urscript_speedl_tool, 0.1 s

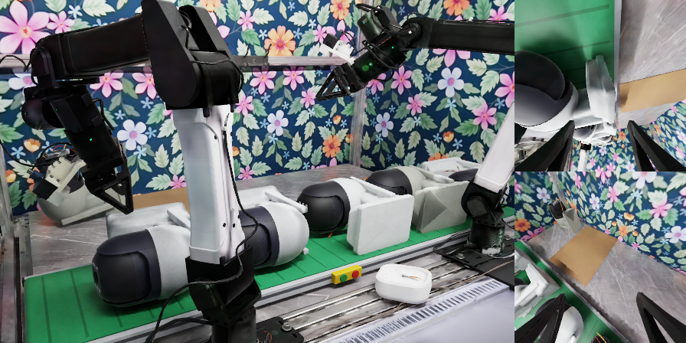R 170 94 1032, -76 57 32, 39 0 92, 96. L -231 241 689, 29 93 24, -35 -13 93, 70. Camera 411, 0 27 96, 100 -1 0

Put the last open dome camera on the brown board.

speedl(in_tool([0.000, 0.000, 0.000, 0.00, 0.00, 0.00]), a=5) # right
rq_move(0) # right
speedl(in_tool([0.036, 0.141, -0.021, -0.23, 0.51, 0.75]), a=5) # left
rq_move(69) # left
